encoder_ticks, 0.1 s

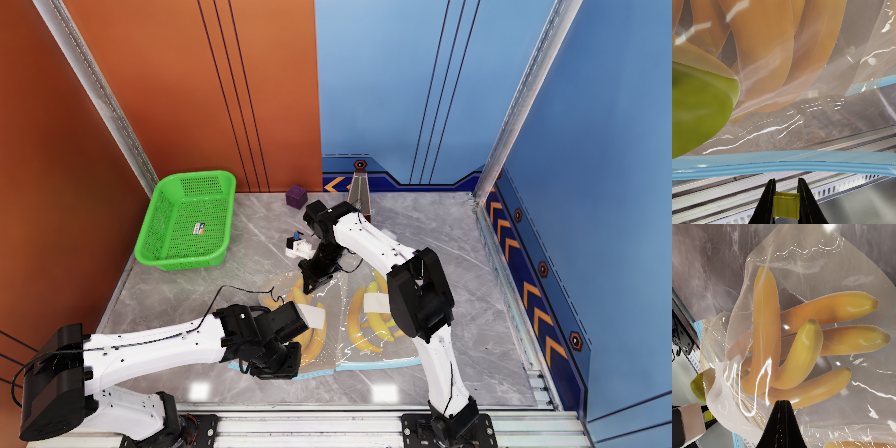R joints 36 124 109 -73 -31 -9, 296 10 122, -28 43 -86, 62 -60 -50, 0. L joints -63 82 54 -49 9 -60, 106 42 91, -2 -27 -96, -6 -96 27, 16. Camera -132 -63 880, 65 0 -76, 0 -100 0
2454,3458,3285,1216,1691,1951,0,1334,2982,2668,1491,2149,1367,16

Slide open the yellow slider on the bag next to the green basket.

2454,3462,3260,1222,1718,1943,0,1397,2897,2617,1451,2160,1430,10
